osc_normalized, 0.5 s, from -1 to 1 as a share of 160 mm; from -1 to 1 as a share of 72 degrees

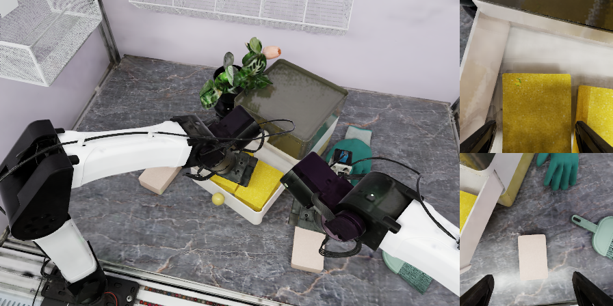R 200 -146 175, 49 -4 -87, -6 -100 1, 80. L 314 62 110, 48 -11 -87, -24 -97 -1, 77. Camera -114 -21 765, 57 12 -81, 21 -98 1

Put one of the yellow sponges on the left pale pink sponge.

[0.000, 0.000, 0.000, 0.000, 0.000, 0.000, -0.83, -0.001, -0.001, -0.018, 0.009, 0.009, -0.001, -0.78]
